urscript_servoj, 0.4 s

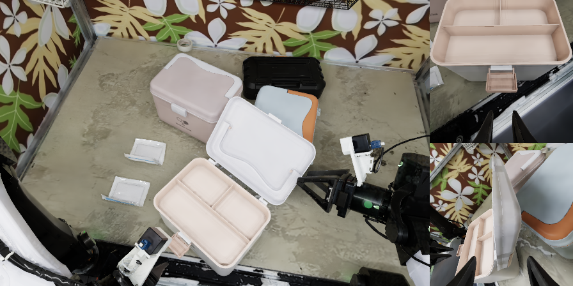R joints -2 39 26 -26 -63 7, 187 -155 194, 36 88 -30, 60 -47 -65, 64. L joints -130 71 48 -76 -45 -103, -6 110 144, 60 -37 -71, -52 -85 0, 23. Camera -104 -12 755, 52 8 -85, 16 -99 0
servoj([-0.0376, 0.6744, 0.4458, -0.4593, -1.1002, 0.1147]) # right
rq_move(86) # right
servoj([-2.2746, 1.2330, 0.8311, -1.3244, -0.7790, -1.8016]) # left
rq_move(193) # left

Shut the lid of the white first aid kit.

servoj([0.2846, 0.7535, 0.5751, -0.4194, -0.7032, 0.2145]) # right
rq_move(192) # left
